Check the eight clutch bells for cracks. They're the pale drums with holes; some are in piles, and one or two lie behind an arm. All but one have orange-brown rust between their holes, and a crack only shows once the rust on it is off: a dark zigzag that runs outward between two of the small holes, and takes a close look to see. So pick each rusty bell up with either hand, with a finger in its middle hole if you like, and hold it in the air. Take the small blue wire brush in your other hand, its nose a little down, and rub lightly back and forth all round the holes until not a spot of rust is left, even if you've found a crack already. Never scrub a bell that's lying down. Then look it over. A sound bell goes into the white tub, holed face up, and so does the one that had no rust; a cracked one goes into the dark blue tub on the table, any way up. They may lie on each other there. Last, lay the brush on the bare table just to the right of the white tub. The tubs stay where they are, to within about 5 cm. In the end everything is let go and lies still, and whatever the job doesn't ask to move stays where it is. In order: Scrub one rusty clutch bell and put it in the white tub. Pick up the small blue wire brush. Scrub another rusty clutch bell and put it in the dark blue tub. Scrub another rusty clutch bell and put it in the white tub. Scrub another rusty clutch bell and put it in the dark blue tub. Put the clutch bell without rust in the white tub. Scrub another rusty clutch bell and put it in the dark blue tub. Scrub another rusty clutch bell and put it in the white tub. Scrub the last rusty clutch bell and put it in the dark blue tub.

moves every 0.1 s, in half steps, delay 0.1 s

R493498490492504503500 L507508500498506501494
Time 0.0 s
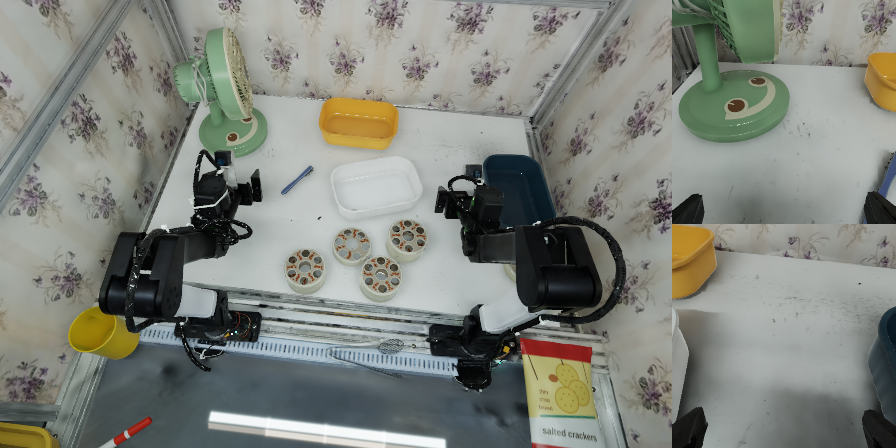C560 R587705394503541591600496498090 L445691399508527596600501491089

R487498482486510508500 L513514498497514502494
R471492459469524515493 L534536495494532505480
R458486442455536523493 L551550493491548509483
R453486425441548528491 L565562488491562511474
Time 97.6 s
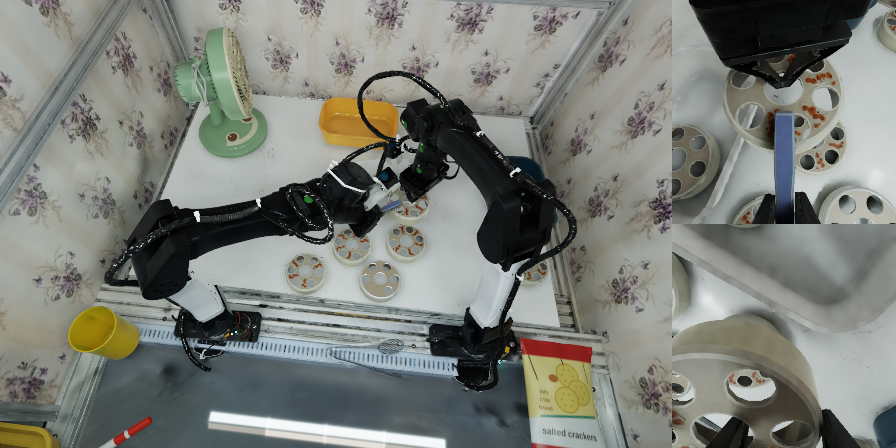C560 R555689376504600499574498568040 L534681360566566536547501412010

L471534501494496509491
L463534497494496509491
L473508497498498504491
L486480501500498500491
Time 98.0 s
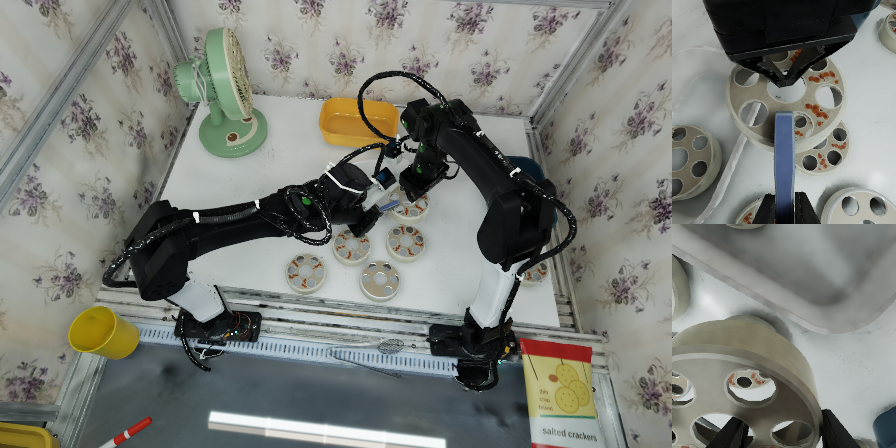C560 R555689376504600499574498568040 L533681360566565537548501412010

L509488509498500501491
L528498515
L519516513496500505491
L504540509494500509491
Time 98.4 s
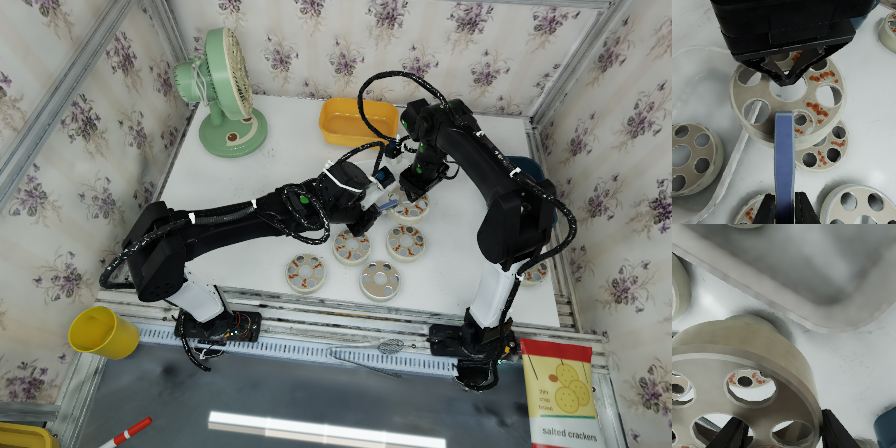C560 R555689376504600499574498568040 L533681360566566536548501412010

L482534503496498508491
L468534493496498508491
L470522492496498505491
L471510494496498505491
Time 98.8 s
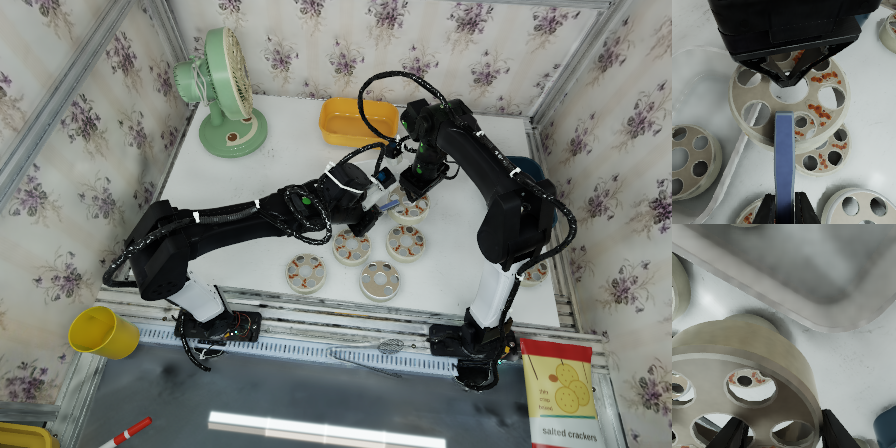C560 R555689376504600499574498568040 L532681360566565537548501412010

L483490500498498501491
L488470501502498496491
R504498495502532499490 L501470502504500495491
R509498489502564499490 L516474501504502495491
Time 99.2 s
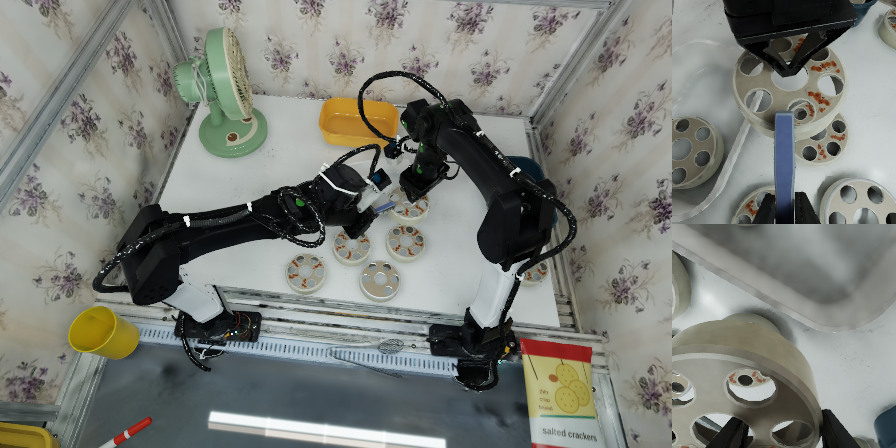C560 R555689376504600498574498567040 L530680359566565537548501412010

R512498479502590499490 L524484502500504497491
R515502472500604500490 L531486505
R511508477499588498490 L533496508500504500491
R505510486499568498490 L530510508
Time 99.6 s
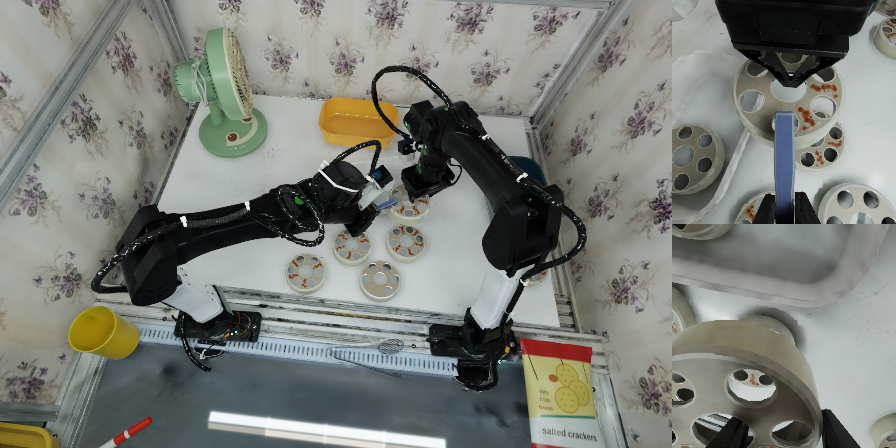C560 R556688373503600498594498534040 L532678359567564537548501412010

R502512496499544498490 L523530508496502508491
R503512498499526498490 L519542509494502509491
R502510499502514499490 L507540500494502509491
R503510500502508499490 L492544489493502510491
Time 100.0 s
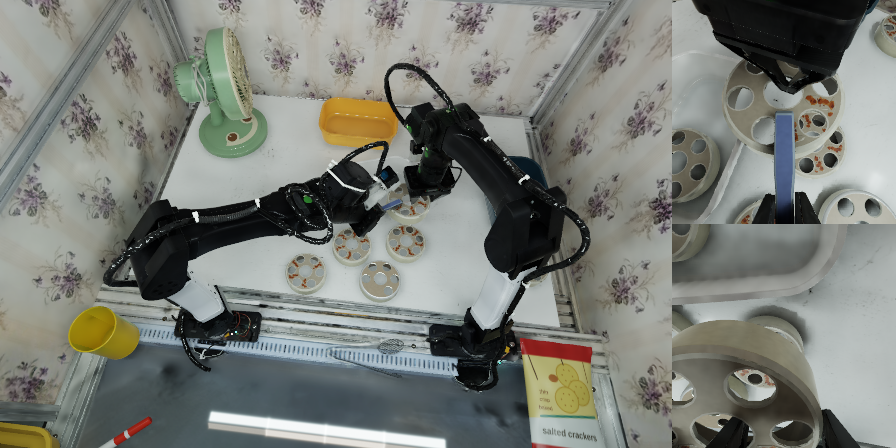C560 R557688372503600496599497513040 L534680360567565536547501412010

R501508502 L479542481494502512491
R501506504 L470540475494502512491
R499502506 L478510484496502505491
R499500506 L489482495500502500491
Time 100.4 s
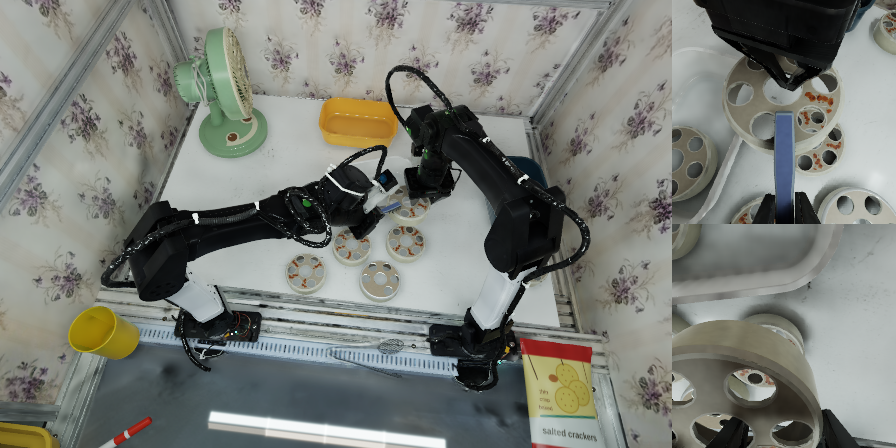C560 R557689371504600495599497510040 L533681359567565536547501412010

R501500504 L509490509498500501491
L526500519498500504491
R501504502 L519520513495502506491
R503506500 L505542504493502510491
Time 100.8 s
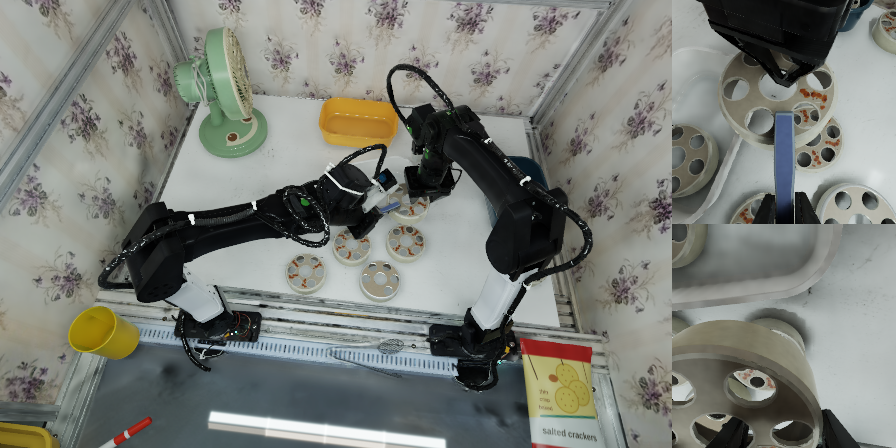C560 R556688372503600498599497510040 L534680359566566536547501412010

R502506499 L485540489494502509491
L472538478494502509491
L470526479496502508491
L474512484496502505491
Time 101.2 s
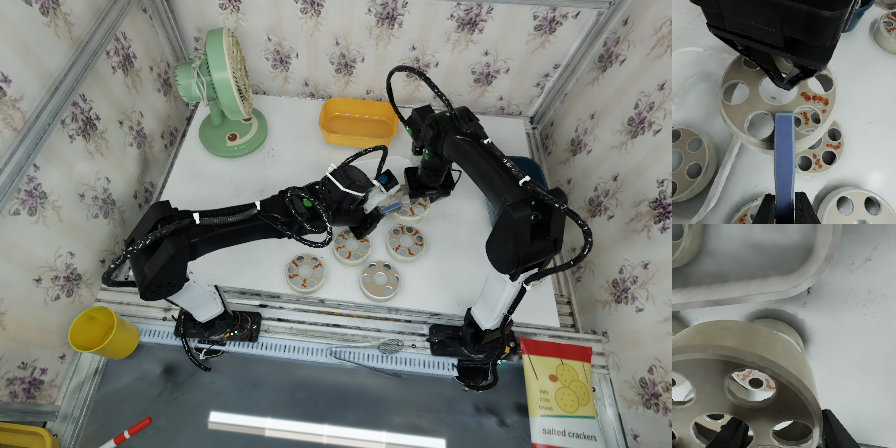C560 R557689372503600498599497510040 L533681359567565536547501412010

L484490492498502501491
L492470496502502496491
R501500492500530500490 L487470492504502495491
R500500483500562500490 L481474487504502495491
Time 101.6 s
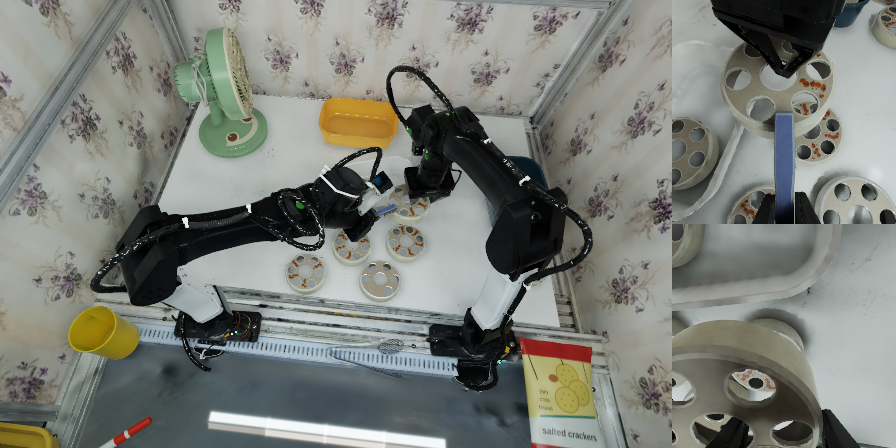C560 R557689372503600498600497509040 L531680357567565536547501412010

R499500474498590501490 L472486485
R495498472500604500490 L468498483500500497491
R493494480503578500490 L477504489
R493494487503550500490 L489504495
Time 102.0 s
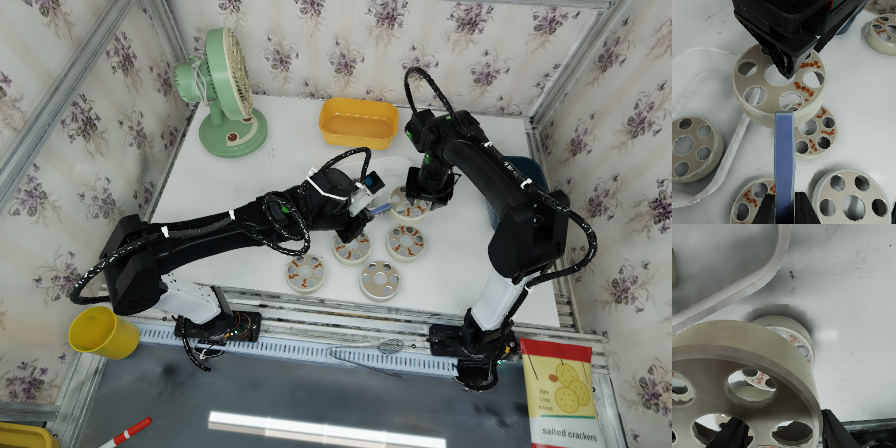C560 R557690369503600495596496471040 L527677354569563537547501412010

R495496494501526502490
R496498495501512502490
R496498495501506502490
R498498497
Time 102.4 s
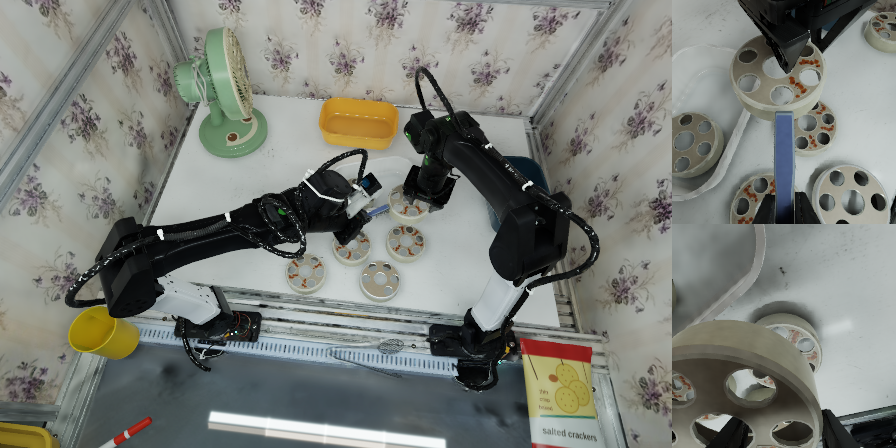C560 R556689369502600495590496457040 L526677354569563537547501412010

R498498497
hold
hold
hold
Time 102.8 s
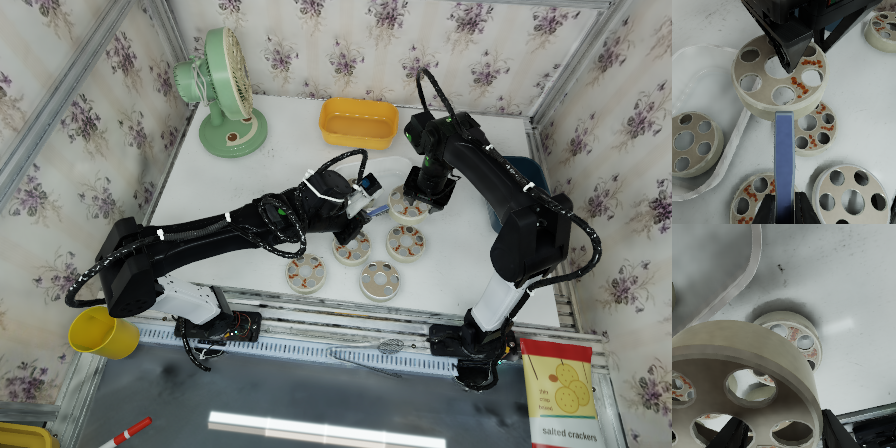C560 R556689368502600495590496456040 L526677354569563537547501412010

hold
hold
hold
hold
hold
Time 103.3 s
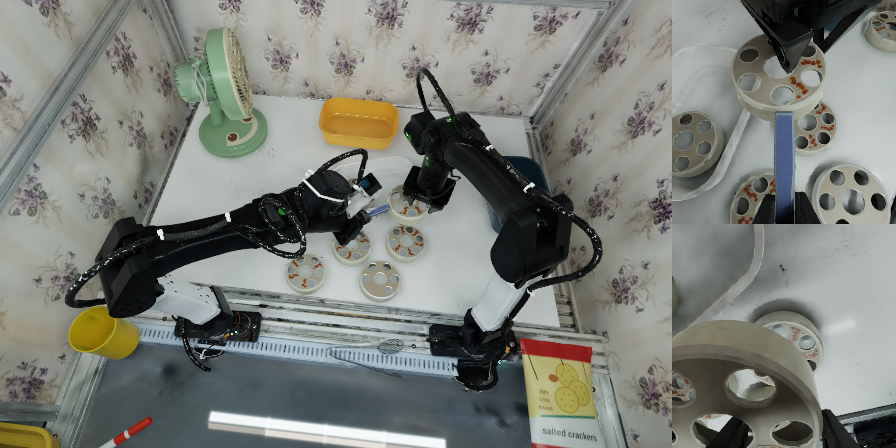C560 R556689368502600496590497456040 L526677354569563537547501412010

R496500495500518500490 L533502511500502503491
R494500492500538500490 L563504519498504504491
R494500492500540500490 L566504524
R495498494500536500490 L554496520500504500491
R498498497500524500490 L529506509500502503491
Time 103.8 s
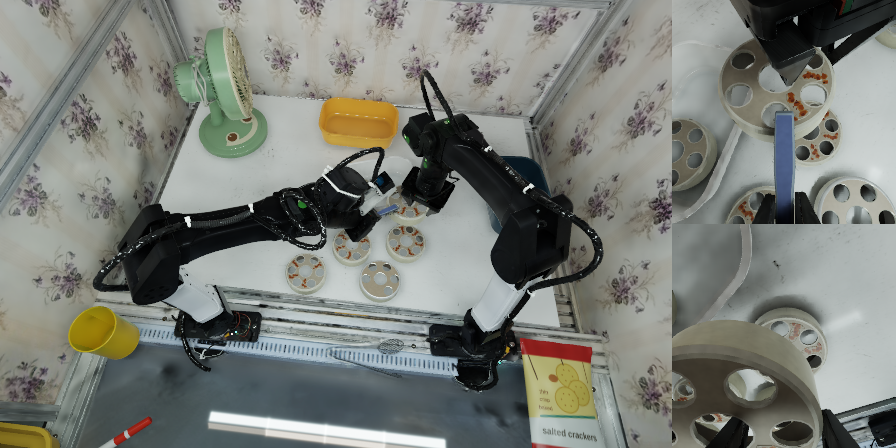C560 R555689367501600495583496445040 L532681357566566535546501411010

R499498498502516499490 L521522505497502507491
R500498500502508499490 L508528494496502508491
L496530484494504509491
R500494503 L482528476495504511491
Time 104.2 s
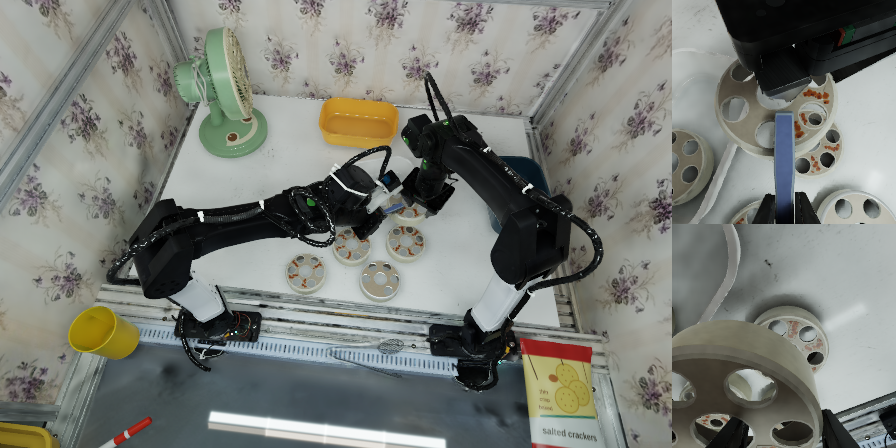C560 R555690367501600494579495439040 L535682359567566535546501411010

R500494503 L476528470495504511491
R500494503 L478502476496504505491
R500494503 L485474486500502500491
R502494503 L497484500500500503491
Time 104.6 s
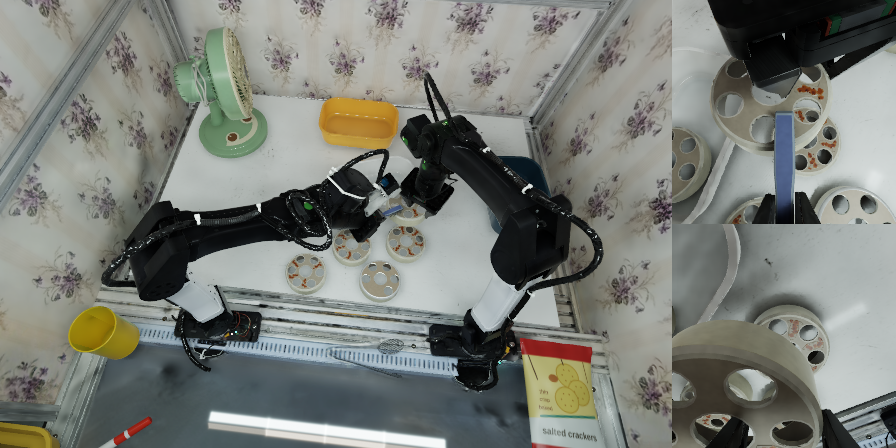C560 R555690366501600495579496438040 L534682357568565535545501411010

R502496503 L509492513498498504491
L505514506496500508491
L500532497494500512491
L486532483495502511491
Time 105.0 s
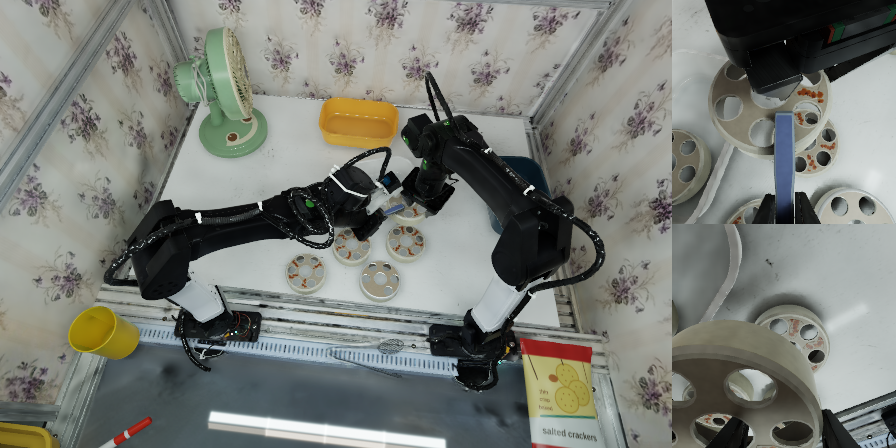C560 R555689366501600495578496438040 L535681358567565535545501411010

L477532475495504511491
L472520478497502510491
L472510478496502508491
L477488482498502504491
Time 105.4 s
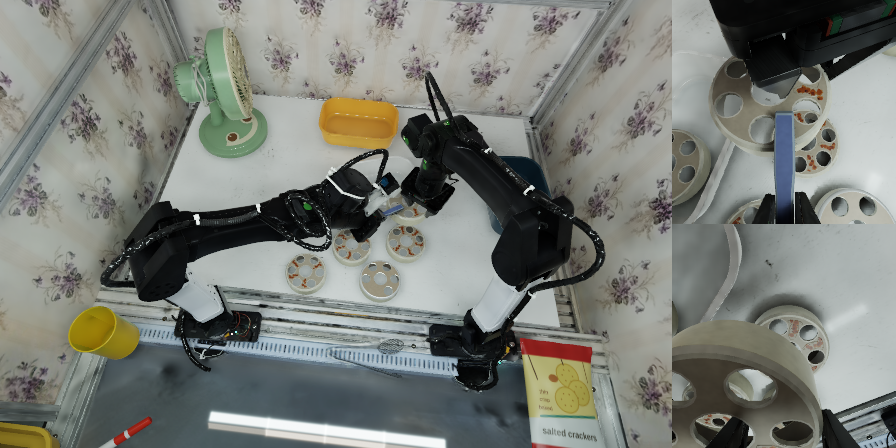C560 R555689366501600496578496438040 L535682357568564535545501411010

L483468487502500499491
R496500498498518501490 L517470490502504499491
R493502493498534501490 L550474494502508499491
R493502490497538500490 L557486504500506503491
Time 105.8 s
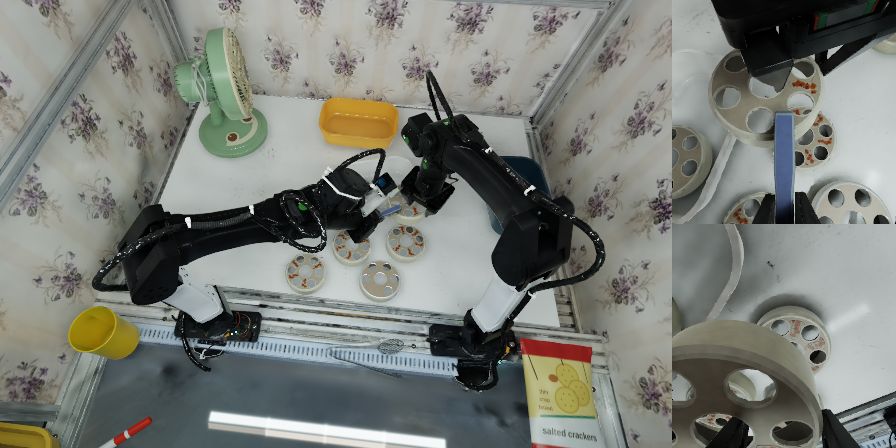C560 R555689367501600496576497435040 L534679356569564534544501410010

R493502490497532500490 L545502514
R494502492497522500490 L521526512497500510491
R497502492499512498490 L510540507494500512491
R498502494499506498490 L510532493495502511491
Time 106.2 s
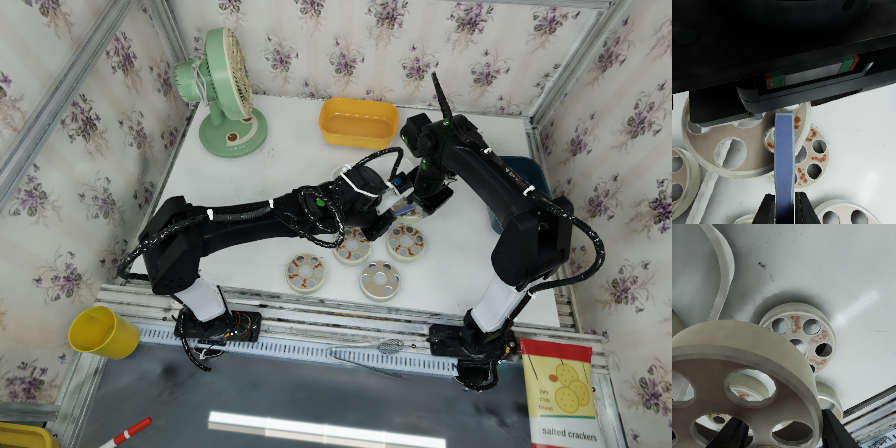C560 R554689367500600496566497425040 L541681357569565533543501409010

R498502494 L503536480494504512491
R497504492 L497536468493508515491
R498502494 L494534460493508515491
R501502494 L489510474497504510491
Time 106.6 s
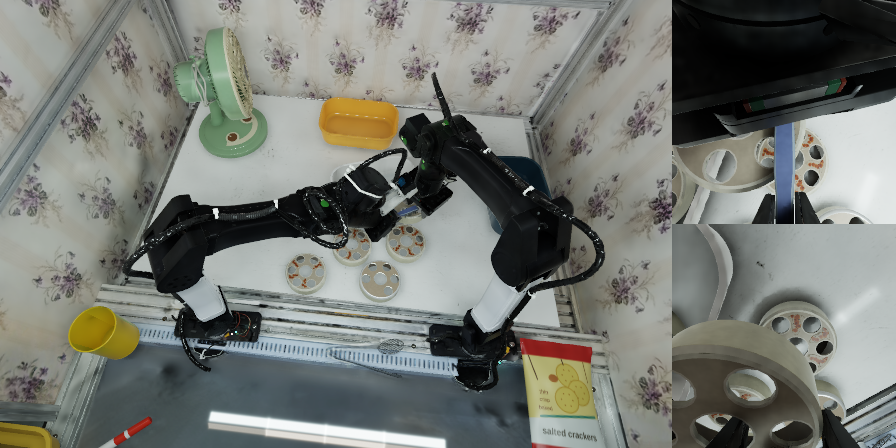C560 R554689366500600496565497424040 L543681356570564532541501409010

R502504496 L480484490500500503491
R503502498 L475492510498496504491
R503502498 L475500523497492507491
R503502498 L484522512497496510491
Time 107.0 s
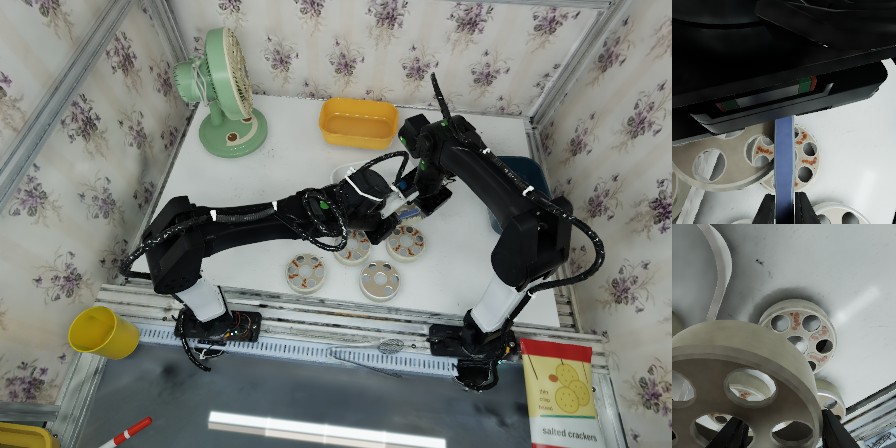C560 R553689366500600496565496424040 L543681355569565531540501409010

R503502498 L490538497495500514491
R503502498 L495538476495506514491
L496536464495508511491
L492508476499504506491
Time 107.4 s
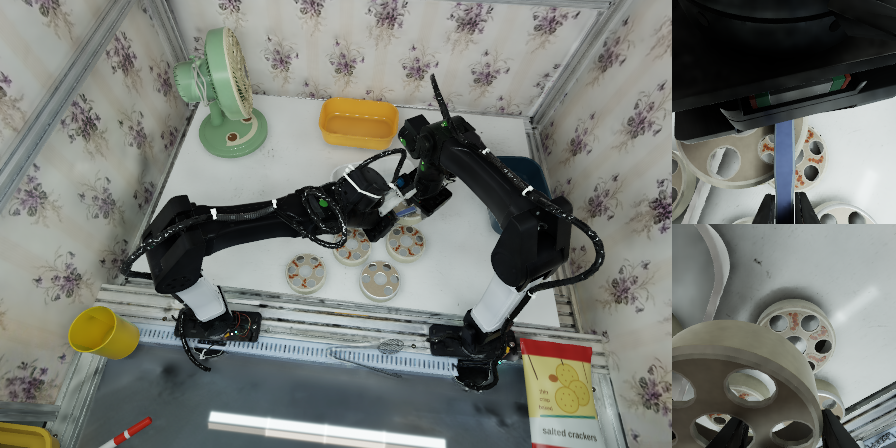C560 R554689366501600495565496424040 L542681356569565532541501409010

L490480490500502500491
R500496503 L483488510500496503491
R500498503 L480496524498492504491
L487516512496496508491
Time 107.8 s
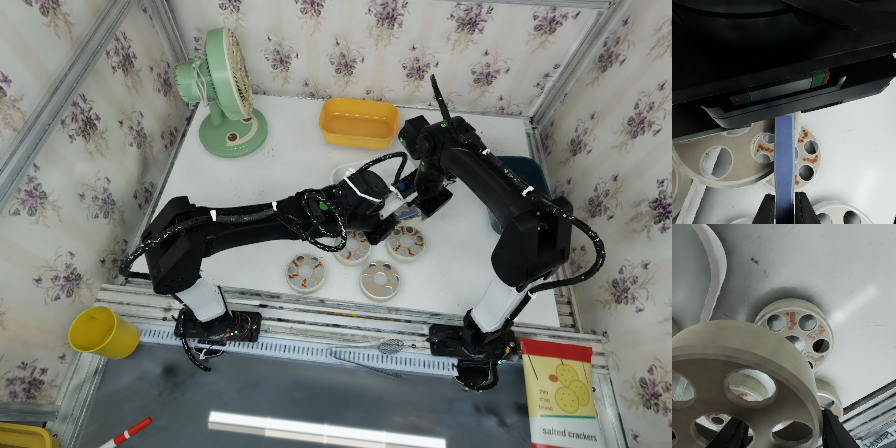C560 R554689365501600495565496424040 L542681355570565531540500408010

L492534499495500514491
L496534478495504514491
L497532465495508514491
L492522469495506511491
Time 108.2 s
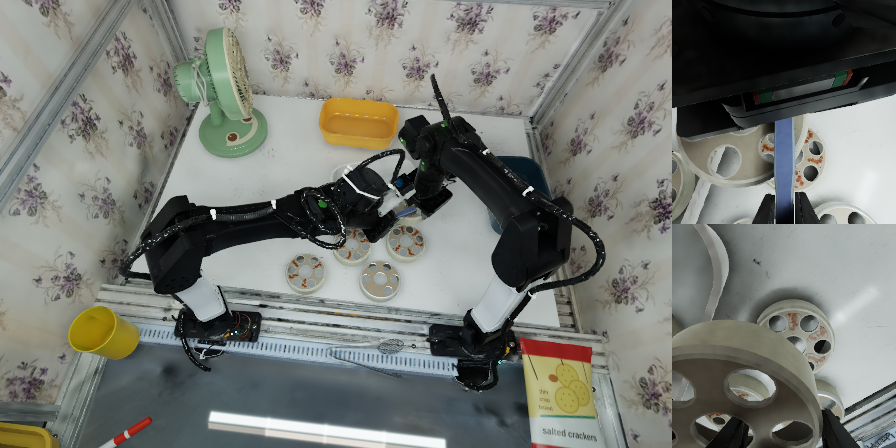C560 R554689366501600495565496424040 L542681356569565532541500409010

L489510474496504508491
L483490483500502503491
L481470487502502499491
L454470484502498499491
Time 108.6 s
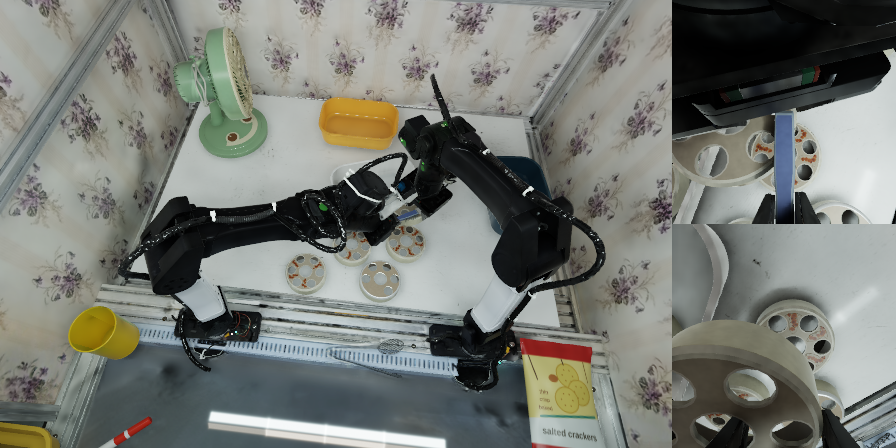C560 R554689366501600495565496424040 L542681354570565531540501408010

L431472483503496498491
L409484497502490499491
L402490518502484499491
L432494525502486499491
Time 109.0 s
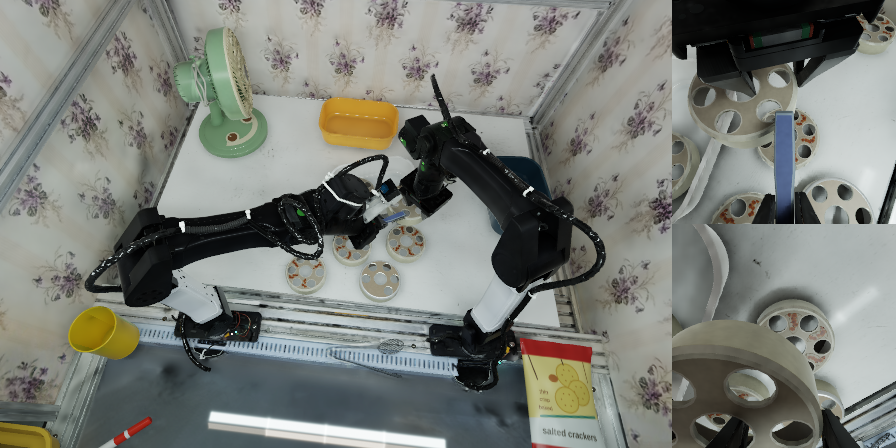C560 R554689366501600495565496424040 L533678352571563533542501409010

L463498514501492502491
L490498500
L495498496
L495498496
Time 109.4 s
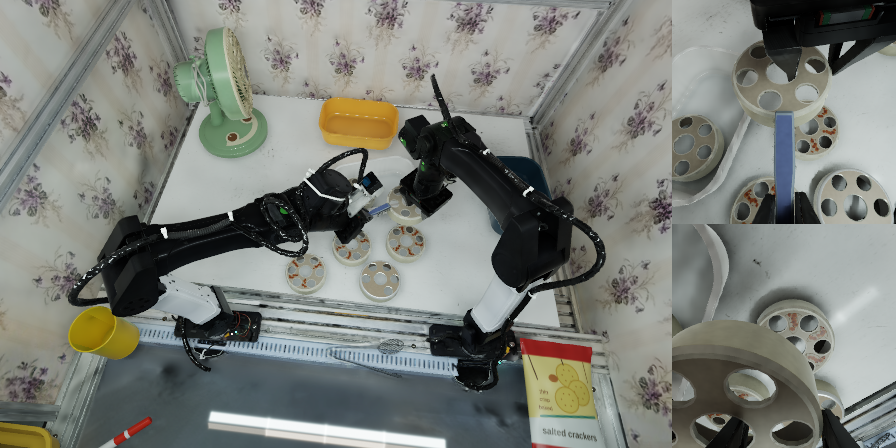C560 R554689366501600495565496424040 L526677355569562537547501412010

L495498496
L495498496
L496496498
L499494498
L500492497
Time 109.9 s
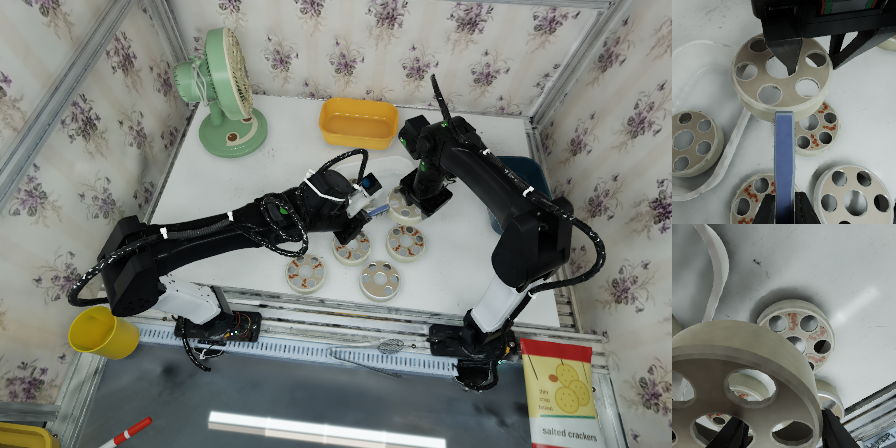C560 R554689366501600495565496424040 L526678355568563537547501412010

L502494499
L503494500
L501496502
L501496502
L501496502
L501496502
L501496502
L501496502
L501496502
L501496502
L501496502
L501496502
L501496502
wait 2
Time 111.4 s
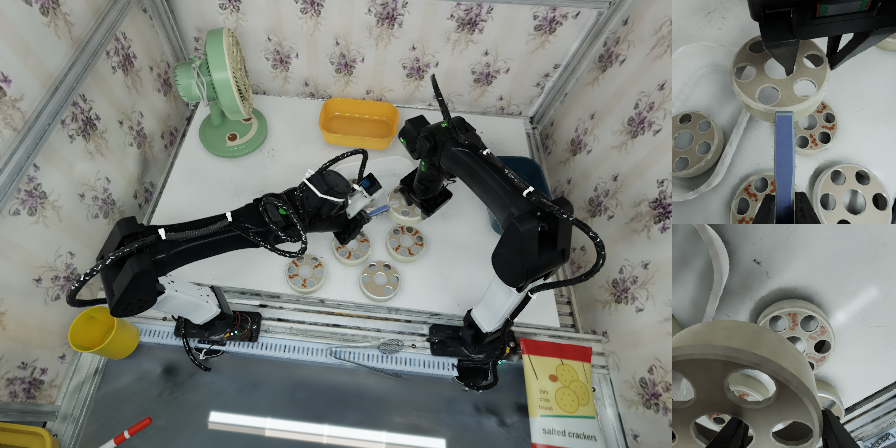C560 R554689366501600495565496424040 L526677354569563537546501411010

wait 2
R493504517501510502490 L486498505500496500491
R487510534503518500490 L473496507500494500491
R467524578507540500490 L439492512500486500491
R451540614509558499490 L408496517498480501491
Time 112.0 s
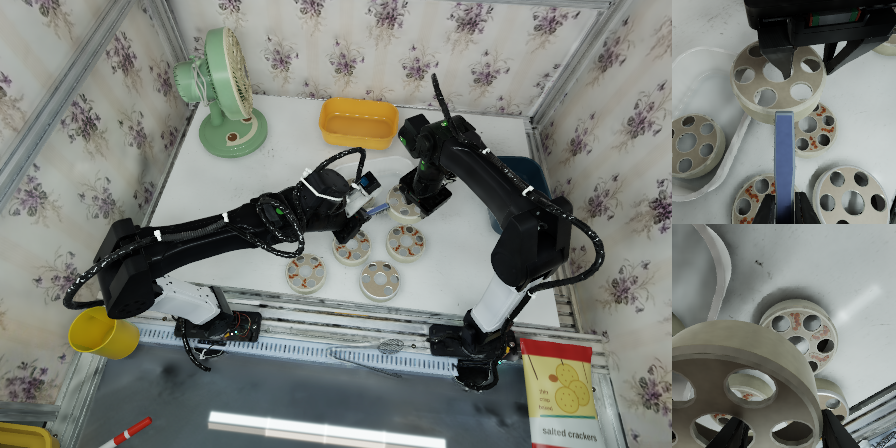C560 R553689367500600496561497421040 L525675354570561538547501412010

R441554644512572496490 L397510518496478505491
R441560654516580496490 L402522514493480507491
R466570618514566495490 L430534506491486511491
R493580579511548495490 L450540502489490513491
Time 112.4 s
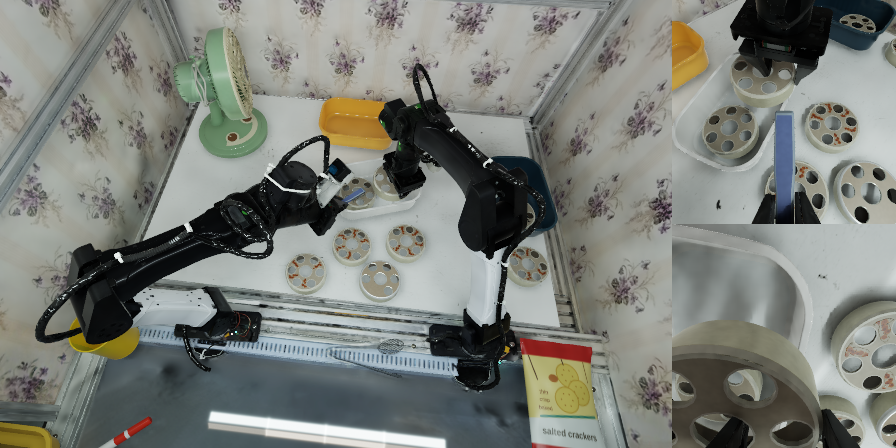C560 R544697389499600501533501406040 L511668358567557548557502418010

R522568538504530492490 L472542495490496510491
R536558523503518490490 L480542497490498510491
R540544521503510490490 L486538495491500509491
R534536520503506490490 L489536495493500507491
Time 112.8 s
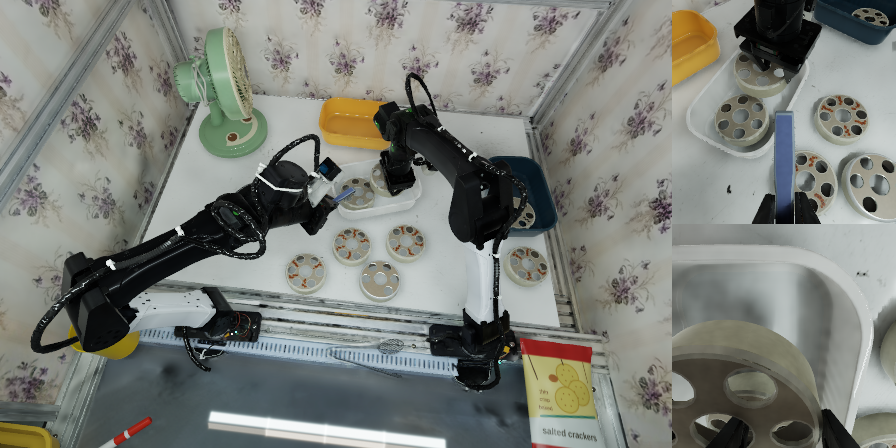C560 R544705395498600502519502402040 L507669359565558549559502419010

R523522518504502492490 L492534496493500507491
R514518512503502493490 L492534496493500507491
R513518508501500492490 L493526497494500505491
R514520505499500491490 L496518498
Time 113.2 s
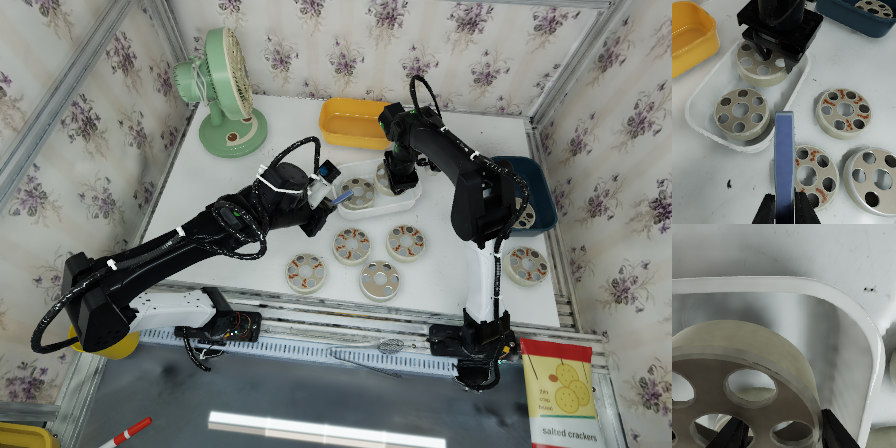C560 R545707396498600504517504402040 L506672359564560548559502420010

R514520505499500491490 L499512498
R514518505499500491490 L502506499
R512518503500500493490 L502504499
R510512503500500493490 L502504499
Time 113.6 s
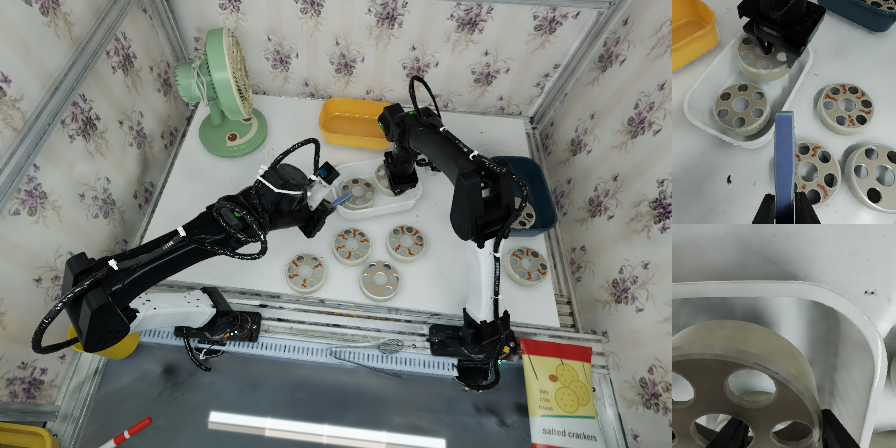C560 R546708397500600503517503402040 L506673359563561548560501420010

R507506503
R504502502
hold
hold
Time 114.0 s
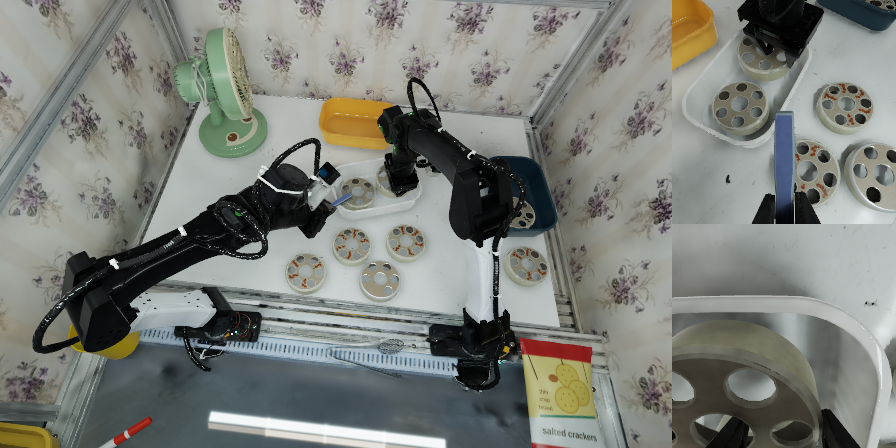C560 R547709397503600503517503401040 L506673358563562547559501420010

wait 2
R498512501497500500490
R498528501494500499490
R500540503490500497490
R498544504490500497490
R496534505493500497490
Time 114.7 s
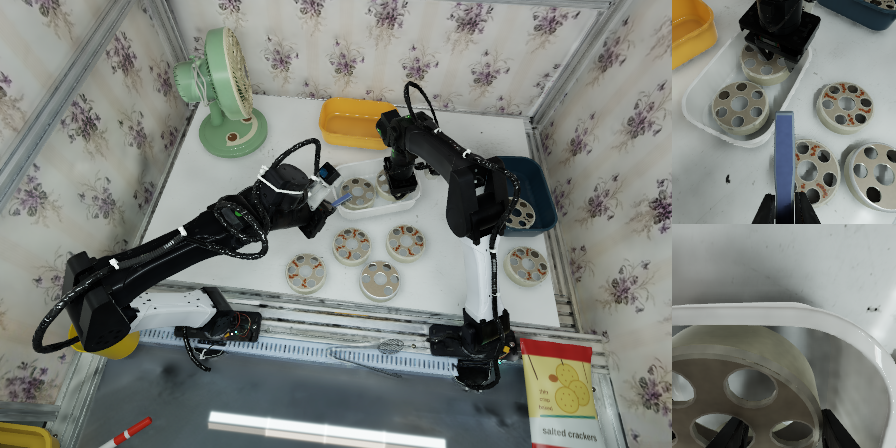C560 R547714397504600499517499402040 L506673358563562547559501420010

R496524505
R496510505498500501490
R495504506
R495504504498500501514
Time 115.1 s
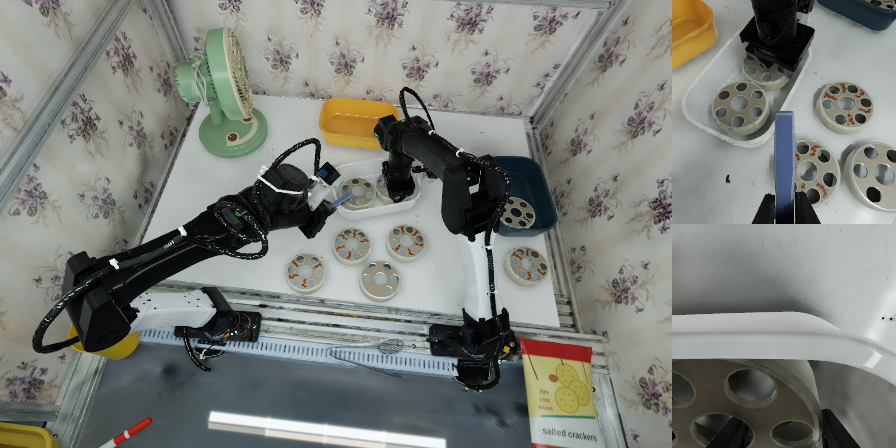C560 R547718397506600497517496402040 L506673358563562547559501420010

R496504501498500501511
R497504500498500501510
R500510490
R501510487494500499500
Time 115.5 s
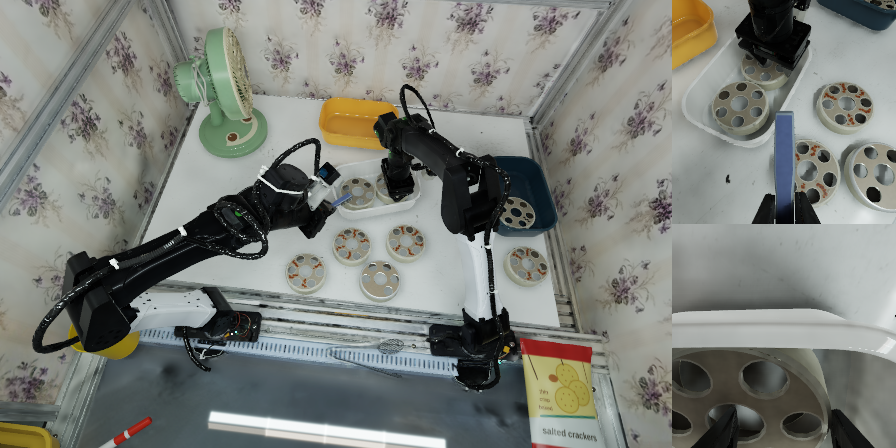C560 R547717399505600499517499402051 L506673358563562547559501420010

R501510487494500499500
R500498490496500501500
R500486490498500501500
R500470490502500503500
R500454490506500505500
R502450489508500504500
R500452490508500504500
R501468487
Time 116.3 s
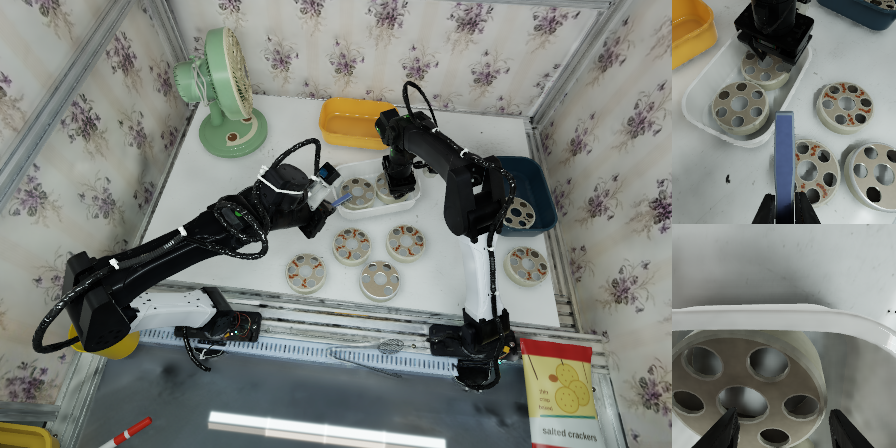C560 R547713399504600503517502402051 L506673358563562547559501420010

R501486487
R502494486
R502494489
R501494487
R501494487
R502494489
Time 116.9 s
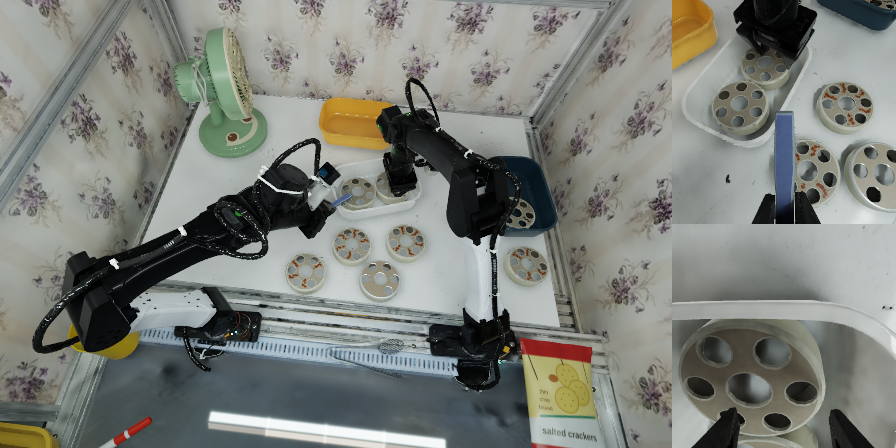C560 R547711399503600504517503402051 L506673358563562547559501420010

R503492493
R501494494
R499498496
R499502496
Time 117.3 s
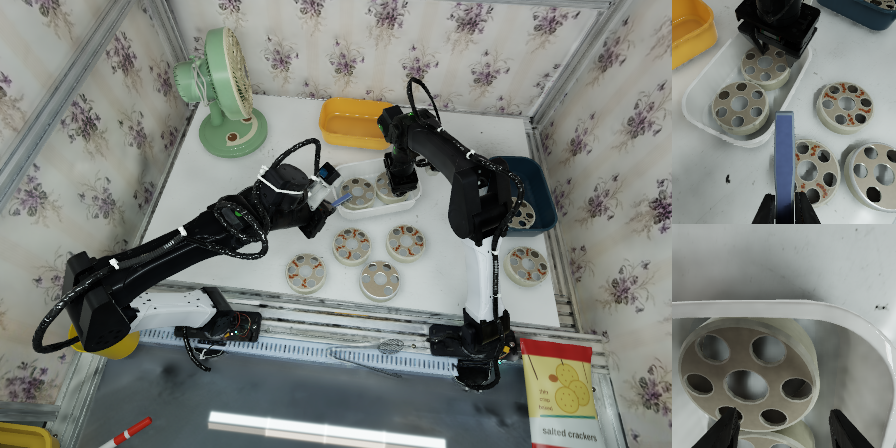C560 R547710398503600505517504402051 L506673358563562547559501420010

R500502497
hold
hold
hold
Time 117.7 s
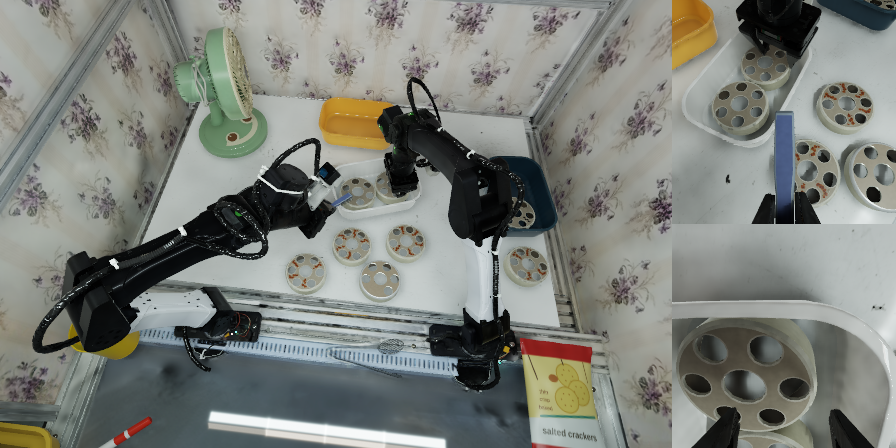C560 R547710398503600504517503402051 L506673358563562547559501420010

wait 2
R498486501
R498472501
R502450479500492503500
R508434457502484503500
